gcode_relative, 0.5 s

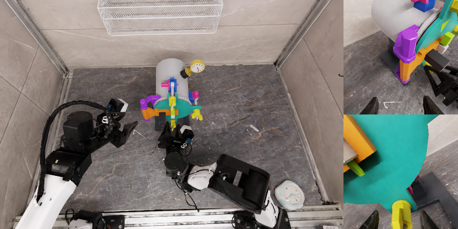R 347 14 118, 100 -1 -3, -2 -85 -52, 50. L 319 166 245, 66 -56 -50, -64 -77 0, 50. Camera 33 30 838, 45 -2 -89, -4 -100 0

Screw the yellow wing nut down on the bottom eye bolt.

T1 G91 G1 X-1.9 Y-1.7 Z-0.2 A-1.8 B0.3 C-0.6 S50.7
T2 G91 G1 X0.0 Y0.0 Z0.0 A0.0 B0.0 C0.0 S51.3
